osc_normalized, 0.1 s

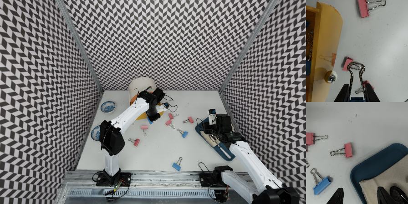R 295 -276 152, 70 7 -71, 10 -99 0, 46. L 324 72 182, 15 -9 -98, -87 -48 -9, 20. Camera -103 64 880, 63 1 -78, 1 -100 -1

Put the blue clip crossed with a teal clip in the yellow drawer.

[0.000, 0.000, 0.000, 0.000, 0.000, 0.000, 0.01, 0.063, 0.057, 0.026, 0.003, -0.021, -0.069, 0.88]
